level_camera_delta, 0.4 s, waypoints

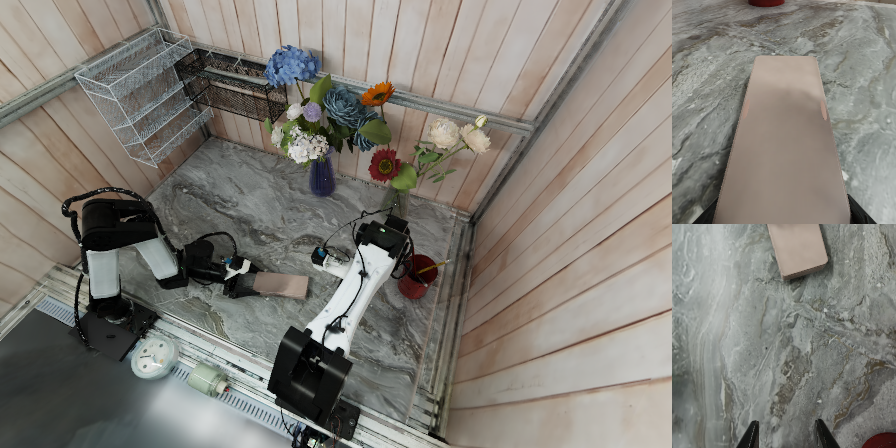R 31 675 292, -32 94 12, 38 2 92, 29. L -228 842 380, 93 35 -9, -10 0 -100, 64. Camera 860, 1 82 58, 100 -1 0

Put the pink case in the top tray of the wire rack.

R500500500500500500501 L479441509500493501486
